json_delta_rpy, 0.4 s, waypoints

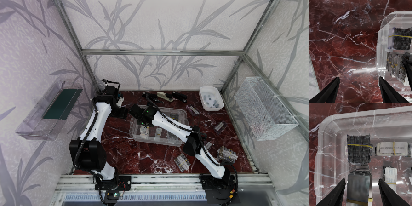R 340 121 126, 48 4 -88, -14 -98 -12, 62. L 345 288 187, 30 -4 -95, -14 -99 0, 78. Camera -120 76 883, 63 -1 -77, -1 -100 1

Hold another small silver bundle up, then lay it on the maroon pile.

{"right": {"position": {"x": -3.4, "y": -10.3, "z": 34.3}, "rotation": {"roll": 3.4, "pitch": -0.1, "yaw": -1.3}}, "left": {"grip": 0.84}}
